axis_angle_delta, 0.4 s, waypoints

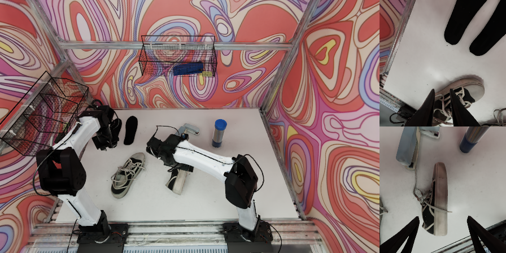R 256 -33 156, 37 -22 -90, -31 -94 10, 82. L 354 342 130, 6 20 -98, 59 -79 -13, 26. Camera -118 -57 873, 63 -1 -78, -1 -100 0

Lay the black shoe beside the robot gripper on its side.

right position: 0.0 0.0 0.0; gripper: 8.2
left position: -12.8 -6.0 0.8; rotation: -0.14 -0.14 0.98 32.9; gripper: 2.5
